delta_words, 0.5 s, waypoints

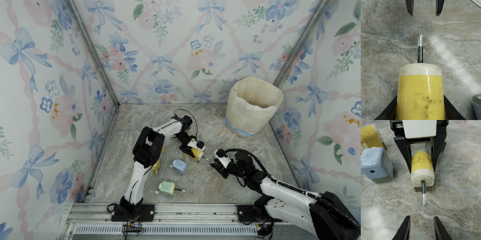R 181 798 348, -67 53 51, 61 2 79, 29. L 85 827 424, 55 75 -37, -58 2 -81, 47. Camera 882, 0 78 63, 100 0 0

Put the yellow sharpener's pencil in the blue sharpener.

R left 5 up 5 tipaway 1 ccw 2 tipleft 1 open 1 L left 1 down 3 near 6 tipnear 3 tipright 1 close 15
